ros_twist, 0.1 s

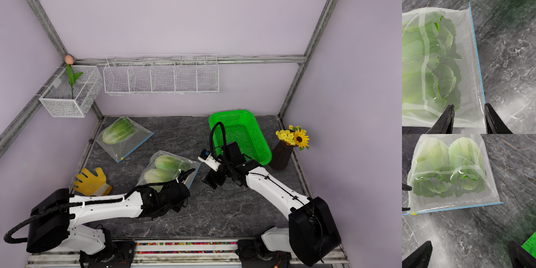R 275 -96 141, 32 59 -74, 87 -50 -2, 91. L 203 37 94, 58 -19 -79, -49 -86 -15, 36. Camera -127 -65 894, 63 0 -77, -1 -100 -1

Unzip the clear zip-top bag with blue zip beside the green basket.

right_twist: {linear: {x: 0.000, y: 0.000, z: 0.000}, angular: {x: 0.00, y: 0.00, z: 0.00}}
right_gripper: {position: 0.091}
left_twist: {linear: {x: -0.013, y: 0.039, z: -0.097}, angular: {x: 0.18, y: 0.05, z: 0.02}}
left_gripper: {position: 0.031}
